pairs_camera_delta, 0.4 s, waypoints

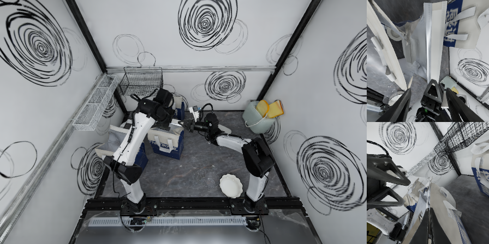R -19 4 803, -98 -18 13, 17 -21 96, 3. L -75 -2 742, 20 22 96, 26 -95 16, 62. Camera 900, 0 -64 -77

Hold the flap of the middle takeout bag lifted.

R: position x=+11 y=-16 z=+23 rotation rx=-7.3 ry=-1.0 rz=+0.8 grip=-3 | L: rotation rx=+0.0 ry=+0.1 rz=+0.0 grip=-1
